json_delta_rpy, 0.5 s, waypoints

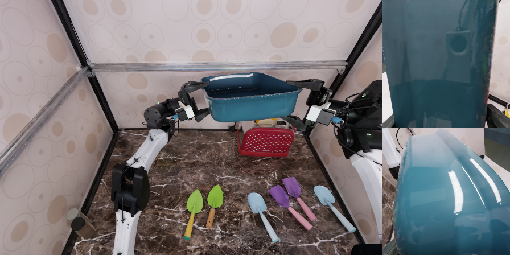R 380 -175 520, 33 94 6, 36 -19 91, 82. L 457 30 470, -4 -93 36, -33 -33 -88, 80. Camera -50 65 847, 70 4 -72, 3 -100 -2

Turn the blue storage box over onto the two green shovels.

{"right": {"position": {"x": -8.0, "y": 31.4, "z": -46.3}, "rotation": {"roll": -1.3, "pitch": 33.8, "yaw": -3.6}, "grip": 0.56}, "left": {"position": {"x": -35.8, "y": 26.6, "z": -84.5}, "rotation": {"roll": -1.9, "pitch": 33.1, "yaw": -4.5}, "grip": 0.57}}
